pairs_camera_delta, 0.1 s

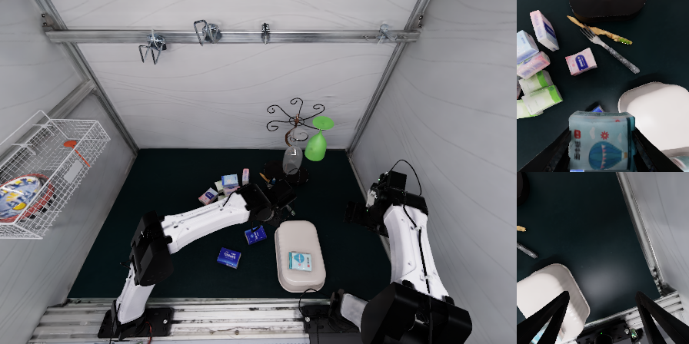R 343 169 676, 10 41 91, 92 31 -24, 89. L 29 148 733, 11 24 97, 95 27 -17, 62. Camera 793, 0 -64 -77

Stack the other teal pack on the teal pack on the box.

R: position x=+0 y=+0 z=+0 rotation rx=-0.1 ry=-0.1 rz=+0.0 | L: position x=+23 y=+11 z=-34 rotation rx=+1.0 ry=+2.0 rz=-0.1 grip=-6
